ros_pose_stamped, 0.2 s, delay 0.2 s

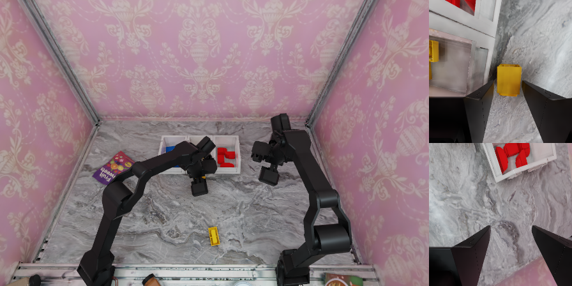R 348 -265 181, 32 8 -94, 90 -34 28, 60. L 362 1 36, 14 -11 -98, -97 -21 -12, 40. Camera -121 -64 880, 63 0 -78, 1 -100 0
right_pose: {position: {x: 0.3483, y: -0.2647, z: 0.1815}, orientation: {x: 0.802, y: 0.573, z: 0.157, w: 0.063}}
right_gripper: {position: 0.0595}
left_pose: {position: {x: 0.3621, y: 0.0008, z: 0.0364}, orientation: {x: -0.773, y: 0.628, z: -0.090, w: 0.004}}
left_gripper: {position: 0.0397}

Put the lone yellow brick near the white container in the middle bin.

right_pose: {position: {x: 0.3483, y: -0.2647, z: 0.1814}, orientation: {x: 0.802, y: 0.573, z: 0.156, w: 0.063}}
left_pose: {position: {x: 0.3621, y: 0.0017, z: 0.0264}, orientation: {x: -0.772, y: 0.629, z: -0.089, w: 0.002}}
left_gripper: {position: 0.0400}
